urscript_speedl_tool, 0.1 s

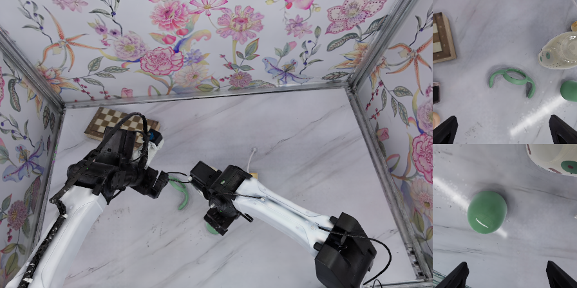R 15 804 205, 1 100 0, 66 -1 75, 78. L -192 709 296, 22 89 40, 87 0 -50, 92. Camera 902, -2 88 47, 100 2 0

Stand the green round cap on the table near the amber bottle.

speedl(in_tool([-0.077, 0.086, -0.030, 0.00, -0.02, -0.02]), a=5) # right
rq_move(36) # right
speedl(in_tool([0.000, 0.000, 0.000, 0.00, 0.00, 0.00]), a=5) # left
rq_move(0) # left
